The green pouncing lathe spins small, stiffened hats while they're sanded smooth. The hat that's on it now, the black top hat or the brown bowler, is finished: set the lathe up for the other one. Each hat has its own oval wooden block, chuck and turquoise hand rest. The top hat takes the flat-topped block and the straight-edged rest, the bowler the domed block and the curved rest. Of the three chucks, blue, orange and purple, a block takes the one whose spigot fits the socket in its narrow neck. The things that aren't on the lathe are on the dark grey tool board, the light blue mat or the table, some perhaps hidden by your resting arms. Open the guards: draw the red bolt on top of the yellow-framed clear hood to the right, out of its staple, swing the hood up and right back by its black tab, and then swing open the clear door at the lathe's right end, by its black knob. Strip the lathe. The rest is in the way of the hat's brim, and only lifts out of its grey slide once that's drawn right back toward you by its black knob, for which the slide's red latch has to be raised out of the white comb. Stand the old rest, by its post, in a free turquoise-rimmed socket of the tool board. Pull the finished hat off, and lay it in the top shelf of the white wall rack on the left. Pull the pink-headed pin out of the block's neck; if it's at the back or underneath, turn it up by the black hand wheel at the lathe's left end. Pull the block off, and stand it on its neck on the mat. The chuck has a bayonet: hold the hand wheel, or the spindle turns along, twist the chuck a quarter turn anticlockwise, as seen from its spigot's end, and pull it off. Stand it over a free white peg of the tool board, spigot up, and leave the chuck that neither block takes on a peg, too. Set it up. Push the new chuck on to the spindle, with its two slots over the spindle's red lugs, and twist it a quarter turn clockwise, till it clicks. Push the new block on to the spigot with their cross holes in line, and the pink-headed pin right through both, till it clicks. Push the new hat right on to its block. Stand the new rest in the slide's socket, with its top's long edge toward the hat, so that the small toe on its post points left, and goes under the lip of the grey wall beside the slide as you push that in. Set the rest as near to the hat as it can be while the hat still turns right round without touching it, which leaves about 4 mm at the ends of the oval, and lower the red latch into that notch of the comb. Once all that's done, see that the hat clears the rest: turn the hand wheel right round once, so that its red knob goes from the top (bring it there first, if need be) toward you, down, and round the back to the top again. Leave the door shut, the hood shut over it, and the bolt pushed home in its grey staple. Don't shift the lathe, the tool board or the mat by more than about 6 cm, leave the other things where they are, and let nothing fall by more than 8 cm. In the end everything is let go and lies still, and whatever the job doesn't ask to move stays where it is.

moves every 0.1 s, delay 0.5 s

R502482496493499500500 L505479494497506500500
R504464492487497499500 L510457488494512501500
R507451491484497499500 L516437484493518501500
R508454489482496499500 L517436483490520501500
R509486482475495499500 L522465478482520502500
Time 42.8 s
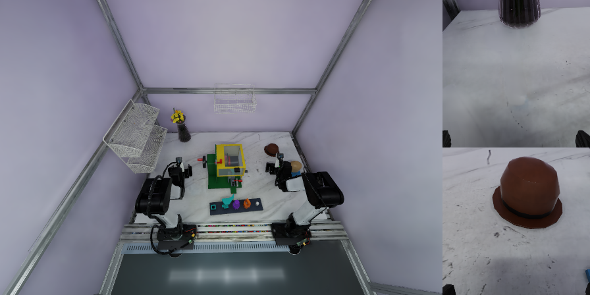C551 R595709385507548588600495495094 L435705376484539591599508514095

R510508478470495498500 L526489475477520502500
R509511478473495499500 L525500475478517501500
R511505483476494499500 L528494476481517501491
R514504487477494499500 L532484478486516501491
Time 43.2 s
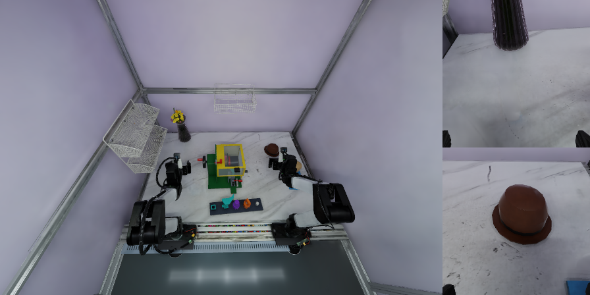C551 R597690387506550586600495496094 L438680375494533594600509503095

R515505489478494499500 L533477480489516501495
R515506490478494500500 L537477480490516501488
R515507489479494500500 L537479480490515501488
R517507491479494500500 L540480480491515501493
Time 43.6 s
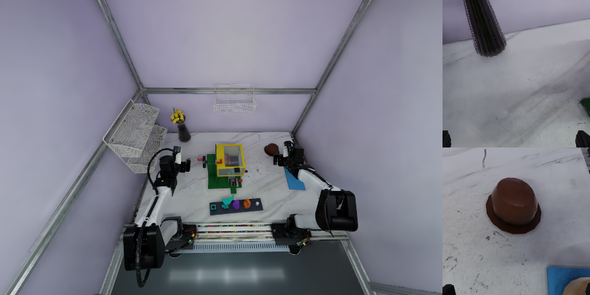C551 R602689384505568573600493500094 L444674370508548587598510486091

R510507490484495500500 L527487484493511500500
R509506490484495501500 L527490486492510501488
R509505490484494501500 L531491486491511501488
R515503494483495501500 L539485486492513501493
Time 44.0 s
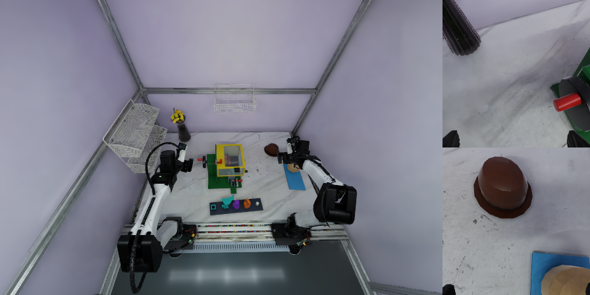C551 R608689384504580559600492504094 L455666366521556580595509469076

R511503493487496501500 L528487488494509501500
R509504490486495501500 L525487488494507501488
R510504489484495501500 L528488488493507501488
R514502493483495501500 L536484487493509501493
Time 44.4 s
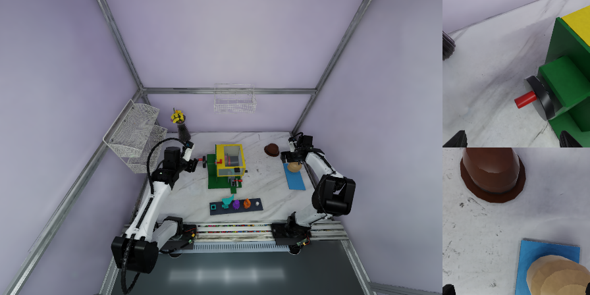C551 R613690384503588547599493508094 L465661362530561573590507457064

R511503492486496501500 L526487490494506500500
R509504488486496501500 L522488490494505500488
R508504486485496501500 L520490490494505501488
R511502490486497500500 L523488491494506501493
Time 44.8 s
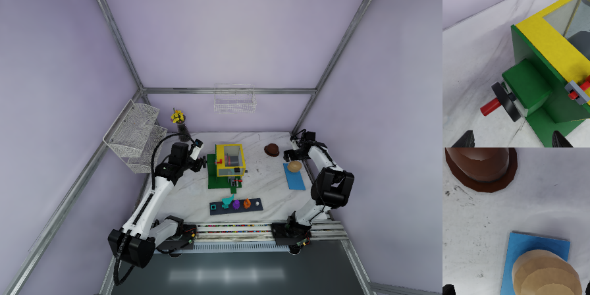C551 R618691384502593537599493512094 L476657359538565565584506445053

R511503489487497500500 L522488491495506501500
R508503487488498500500 L516491492496504501500
R505502487489498500500 L510494493496502500500
R506501489489498500500 L504497495
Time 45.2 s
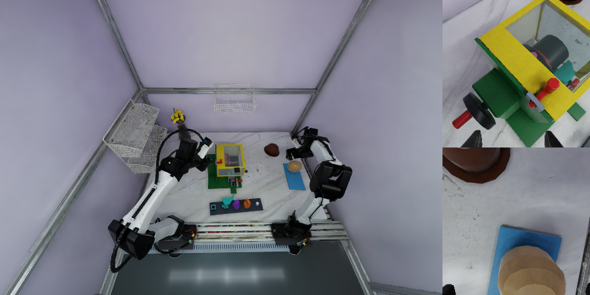C551 R623691385501596527599495516094 L486653356544568558578503437041

R508502490489498500500 L501497498
R509502490488498500500 L501497499
R509503488488498501500 L501496500
R508502488488498501500 L501496500
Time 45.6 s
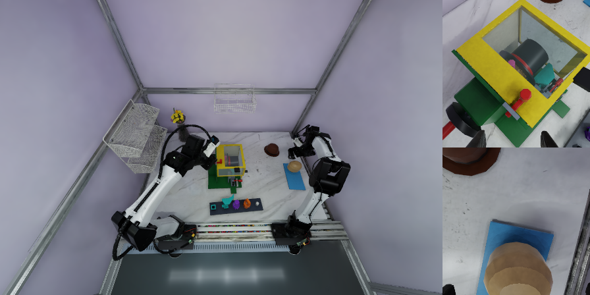C551 R626692386501598521598495517094 L493650354548571552573501432041

R507502487487498501500 L501495500
R505502487489498501500 L501496500
R502502486490498501500 L501498499
R500502485492499501500
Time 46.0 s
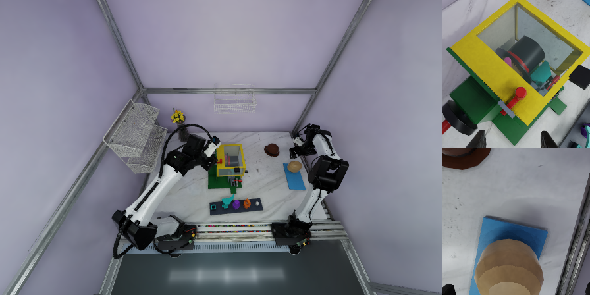C551 R629692387502599515598495519094 L493650353547572551573500432041

R499500487493499501500
R499500489494500501500
R500500490495500501500
R500501491495500501500
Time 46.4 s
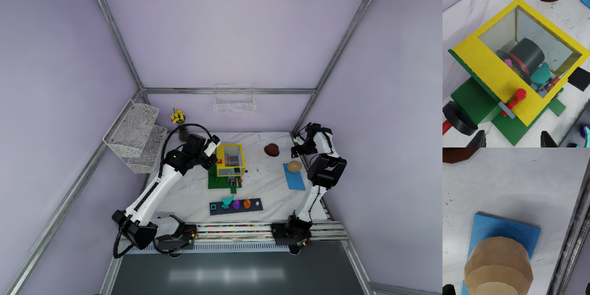C551 R631693387502600509598496521094 L493649353548571552574500432041

R500501492496500501500
R499501494497500501500
R499500496
hold
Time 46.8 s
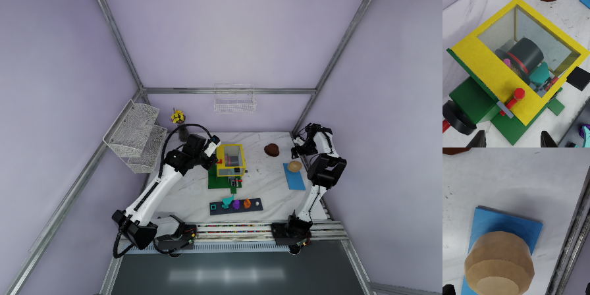C551 R631692385502600507598497521094 L493649353548572551574500432041

hold
hold
hold
R498503498500505500500 L506513505
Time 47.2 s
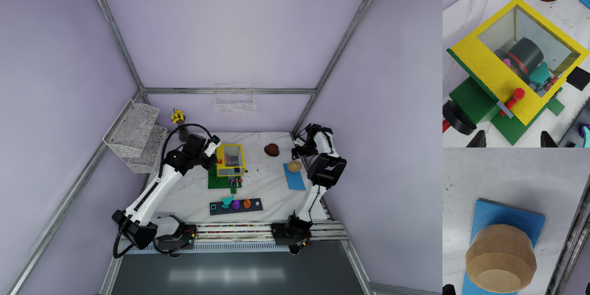C551 R631693383501600503598499521094 L493649353548572551573500432041

R496506495499510501500 L513526509502500500500
R494510492498514501500 L519537513
R492512489498519501500 L521540519
R490511489498522501500 L522533526504498498500
R492504493500519500500 L517520523505498497500
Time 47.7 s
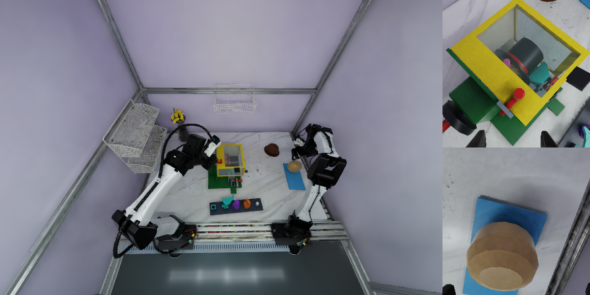C551 R631693383501600503598499521094 L493649353548571551573500432041

R495504497503515499500 L512511519505498497500
R495509499504511498500 L509504515505498497500
R495514500504507498500 L506502511504499498500
R497516504505505498500 L503504507
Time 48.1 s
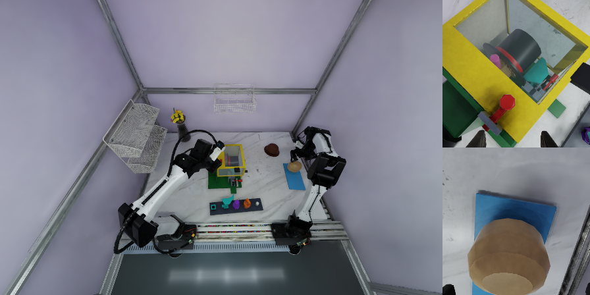C551 R630699379498600496600502506094 L499663356547574548572499431041

R498512507506503498500 L501505504
R498509507506502498500 L500505503
R498503506505501498500 L500505502
R497499505504501498500 L500506502
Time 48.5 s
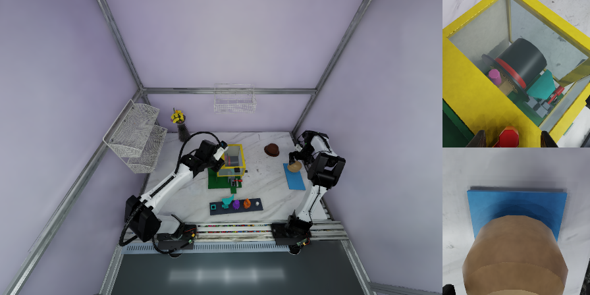C551 R629704376497600493600503495094 L503665360549571551573500431041

R497496504504501498500 L499505502500499500467
R496496503503501499500 L500503502500499500467
R496496502503501499500 L500501501500499500484
R496496501 L500501500500500499495
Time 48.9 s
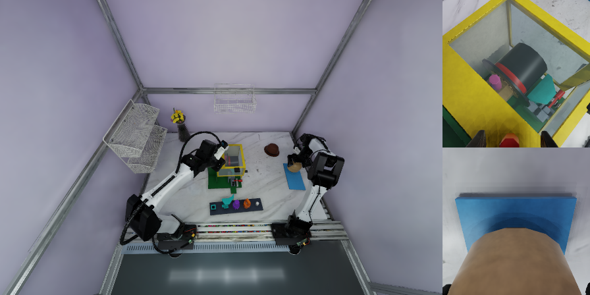C551 R629709377498600495600502493094 L503665360549570552573500431041

R497495501 L500501500500500499495
R498493502 L500501500500500499495
R500494502
R500497501
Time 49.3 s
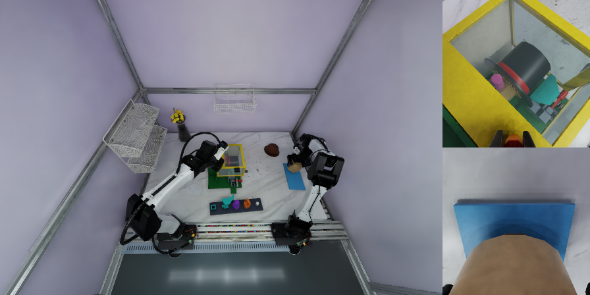C551 R629710377498600497600502493094 L503666361548570552573501432014

hold
R500502499
R500502499499500500460 L506501500
R500502499499500500460 L513501500
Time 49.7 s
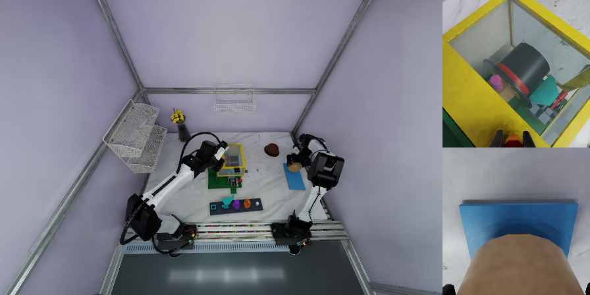C551 R628708378499600499600501493094 L503666361548570553573500432014

R500502499499500500460 L518500501
R500501499499500500460 L521500501
R499491499499500501460 L514501501
R499481499 L508500501
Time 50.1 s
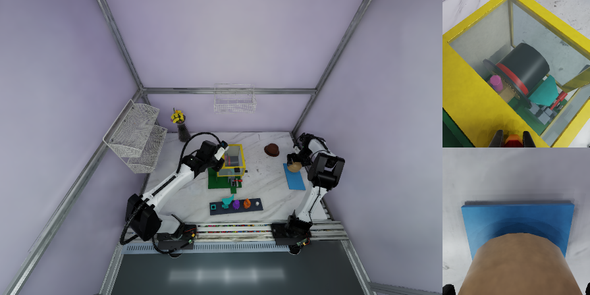C551 R628708378499600500600501492082 L503666361549570553573500432014

R494474499503499505490 L509500500
R490469502508498507490 L509500500
R484470501511497511490 L509500500499501500525
R480468501514496514490 L509500500499501500525
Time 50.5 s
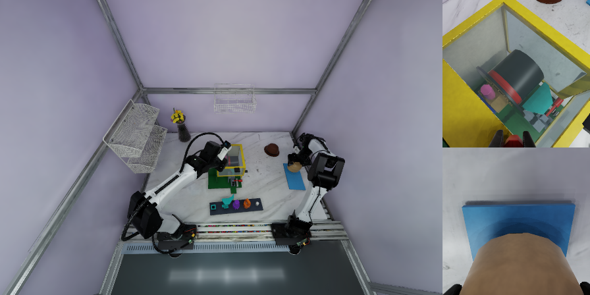C551 R628708378499600500600501492082 L507666361548569553574501433014

R481474501514496514490 L507499501500501500516
R483480502513496514490 L501491502
R486484506513495513490 L490478496503501498500
R487485508514495512490 L481469489503502497500
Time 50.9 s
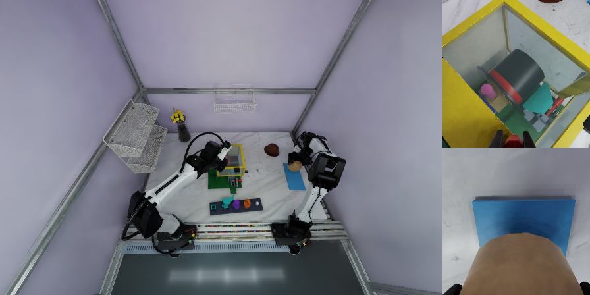C551 R626703378495600503600505493082 L508666361548570553574501433022

R490485509513496510490 L477467484503503497500
R489483509515496512490 L470469493506508493500
R489482511517495513490 L466476504509514490500
R488482511520495515490 L466484511510517489500
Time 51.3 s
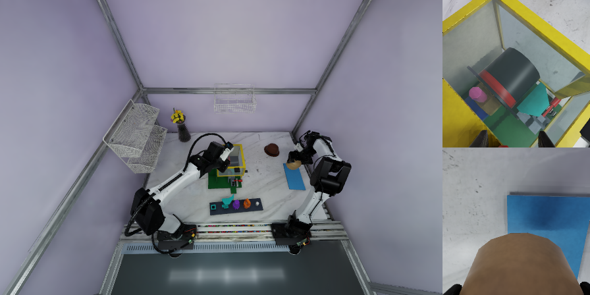C551 R621697377483598512598518496082 L510668361548571552573500432037

R487481512521494517490 L473489510511521489500
R486481514523493518490 L486488508512523487500
R486480516525493519490 L491486508513524486500
R485480516527493520490 L495489511512523485500
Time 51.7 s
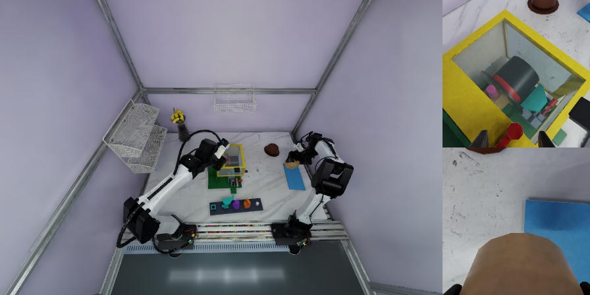C551 R618696377473594519596527499082 L501656361554563556572499431037

R485478517528493521490 L496493515511522484500
R487477518528493520490 L499494518510522483500
R488476518527493518490 L501492520511521482500
R489476517527493518490 L503490522511520481500
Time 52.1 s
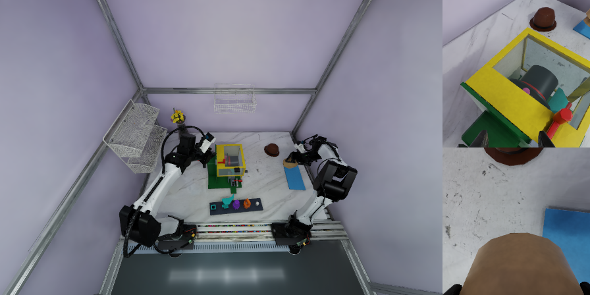C551 R615695378459586531591541506082 L490652368568550554563498423037

R489477515526493517490 L504485522512518481500
R492479512521494514490 L504482514510514486500
R493481511520495513490 L503481511510512487500
R494483511518495513490 L502482510509511488500
